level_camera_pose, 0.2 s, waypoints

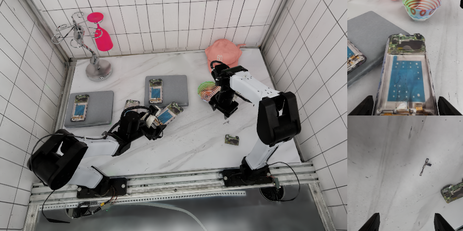R 202 814 451, 0 100 -8, 70 -5 -71, 61. L -81 828 418, 62 50 60, 70 0 -72, 73. Camera 901, -1 88 48, 100 1 0
R550703363500600492570495429061 L480707354562550560570500428073

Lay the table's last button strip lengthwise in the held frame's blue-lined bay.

R557706362500600496554497416062 L480707354562550560570500428032
